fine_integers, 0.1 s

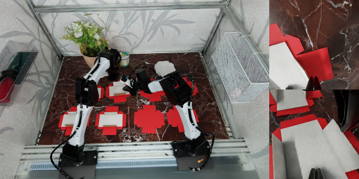R 424 42 16, 26 80 -55, 95 -32 -2, 2. L 485 96 43, 7 -10 -99, 97 -21 9, 0. Camera -154 3 903, 54 -3 -84, -8 -100 -2
42365,4164,1628,-19178,-13624,-10252,243,48502,9627,4292,23540,18895,-195,0

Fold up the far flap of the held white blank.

41553,3646,-738,-19705,-13546,-9482,160,47315,9788,4303,23736,19094,-711,0
